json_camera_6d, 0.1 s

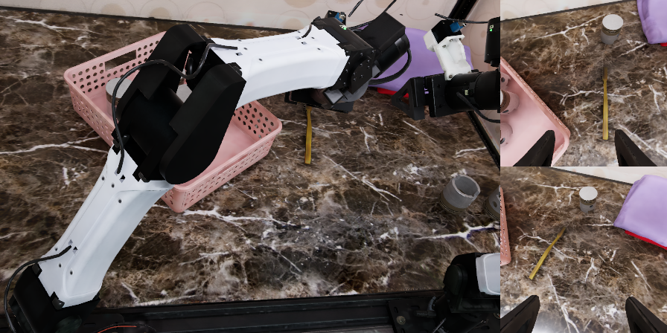R 293 -124 857, -41 -8 91, 90 -20 39, 83. L 103 -133 844, -15 -9 98, 97 16 16, 59. Camera 703, 19 -63 -76
{"right": {"position": [0.293, -0.124, 0.857], "rotation": [-0.150, -0.977, -0.155, 0.898, -0.200, 0.392], "gripper": 0.083}, "left": {"position": [0.103, -0.133, 0.844], "rotation": [0.175, -0.982, -0.064, 0.973, 0.163, 0.162], "gripper": 0.059}}

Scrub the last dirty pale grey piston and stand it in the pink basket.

{"right": {"position": [0.293, -0.124, 0.857], "rotation": [-0.150, -0.976, -0.155, 0.898, -0.200, 0.392], "gripper": 0.084}, "left": {"position": [0.106, -0.139, 0.836], "rotation": [0.163, -0.984, -0.076, 0.978, 0.150, 0.146], "gripper": 0.060}}
